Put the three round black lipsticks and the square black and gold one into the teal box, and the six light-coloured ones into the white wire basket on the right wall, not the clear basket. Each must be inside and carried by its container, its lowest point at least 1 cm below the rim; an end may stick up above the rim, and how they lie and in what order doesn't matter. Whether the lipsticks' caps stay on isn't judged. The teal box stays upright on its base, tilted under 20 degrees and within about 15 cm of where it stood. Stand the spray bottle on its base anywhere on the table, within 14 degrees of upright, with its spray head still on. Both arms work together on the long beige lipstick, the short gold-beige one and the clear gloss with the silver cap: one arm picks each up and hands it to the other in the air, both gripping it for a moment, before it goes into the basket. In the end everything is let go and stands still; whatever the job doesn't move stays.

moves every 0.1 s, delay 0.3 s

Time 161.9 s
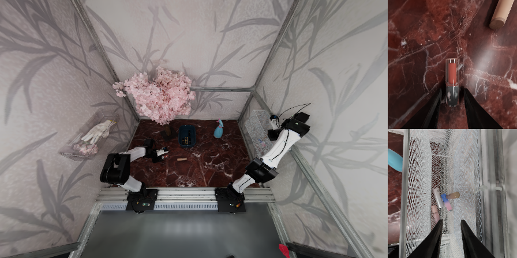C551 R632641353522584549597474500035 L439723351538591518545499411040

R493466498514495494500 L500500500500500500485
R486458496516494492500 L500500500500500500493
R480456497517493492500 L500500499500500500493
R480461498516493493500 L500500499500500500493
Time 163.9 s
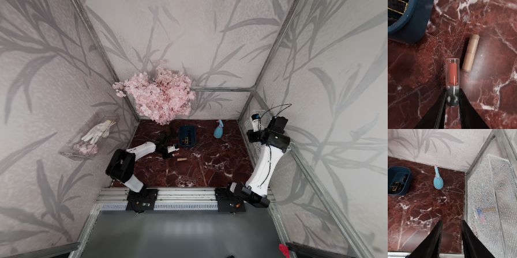C551 R591633351501569572598486513035 L465714352543590509534493406021

R481517499496499509500 L546472520508502491490
R480518500495497510500 L545467521509502490504
R478518500495496512500 L545464521510503489500
R477517500495495513512 L545461519510503488490
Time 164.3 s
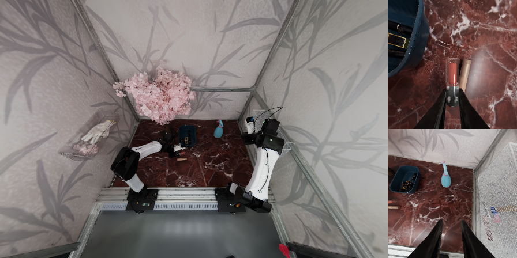C551 R583638350493572569599495515035 L478711354547587511531495405021

R477515499495495513511 L545460516510504487490
R480512499496495511506 L541462515509504488504
R480512498495495511500 L541460512509504487500
R480513497494495512500 L543458510508505487490
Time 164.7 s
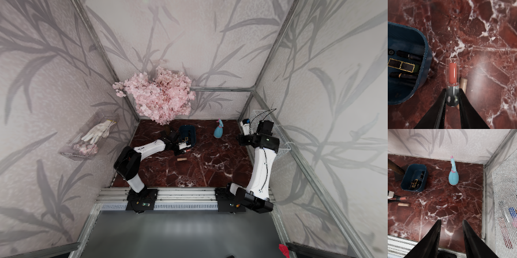C551 R577643350483574565598506520046 L490703357554583515527500404021

R479514497493495513500 L546455508509505486490
R484512497494496511500 L537462508507505487504
R484512498493495512500 L536461506507505487500
R483513498492495513500 L537460503507505487490
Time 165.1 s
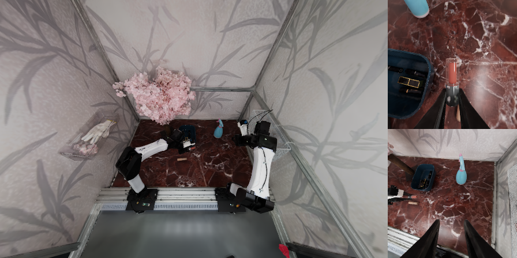C551 R572645350473573562596515524046 L501695358561578517523503403021

R480515498491494514500 L542454503508505486490
R483514497492495512500 L538457503508505487504
R482512497492495513500 L538455501507505486500
R481510497492495515500 L537455500507505486490
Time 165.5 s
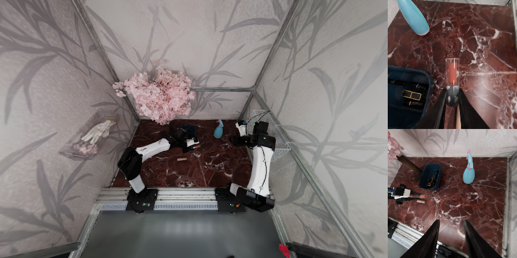C551 R568647350463573558593525527046 L509689357567573518520505402021

R479511497491494517500 L540451498507506485490
R482510497491495514500 L534456500507505486504
R482509496491495515500 L535454496507506485500
R480508496491495516500 L534453494507506485490
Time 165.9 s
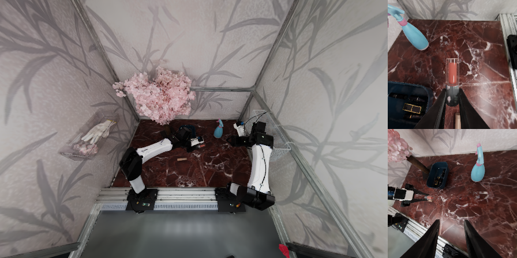C551 R564649349453571553588536530046 L518681355573567517516508402021

R479508495490495518500 L538448492507507484490
R482507496491496515500 L532451496507505485504
R479506496490495518500 L524461499506504488500
R474506497489495522500 L514472502504503491490
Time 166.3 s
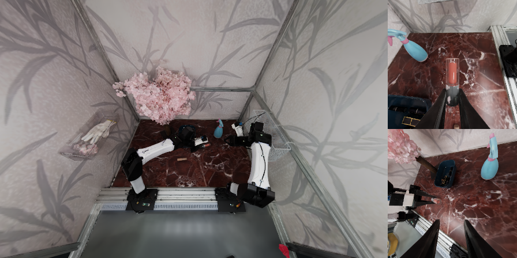C551 R559651349443567547582548531046 L526673352579560515512510401021

R469508498487494525500 L510477505504502493490
R468508499487495525500 L509477506504501493504
R476503501491496519500 L509477506504501493500
R480502502494498515500 L508476506504501493490
